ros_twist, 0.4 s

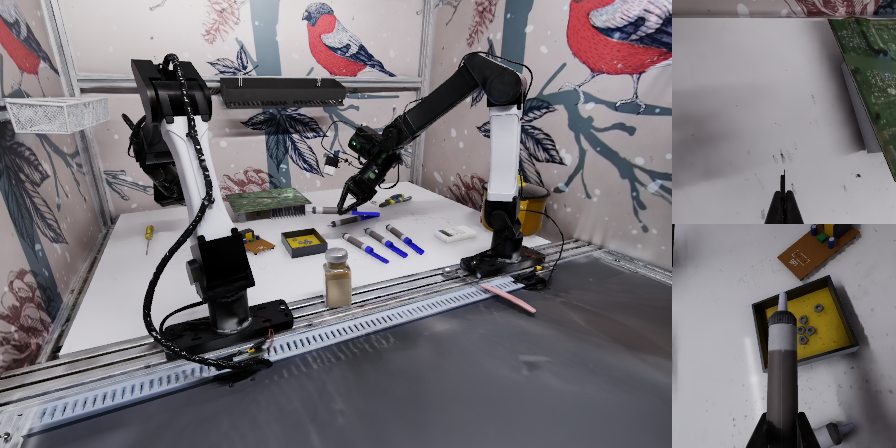R 258 -13 97, -3 72 -70, 93 -24 -29, 18. L 507 345 88, 64 -29 -71, -23 -96 18, 3. Camera -511 336 390, 85 -37 -37, -40 -92 0

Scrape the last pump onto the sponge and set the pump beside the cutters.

right_twist: {linear: {x: 0.030, y: -0.010, z: 0.000}, angular: {x: 0.20, y: -0.29, z: 0.34}}
right_gripper: {position: 0.000}
left_twist: {linear: {x: 0.049, y: 0.024, z: -0.044}, angular: {x: -0.47, y: 0.46, z: 0.13}}
left_gripper: {position: 0.000}
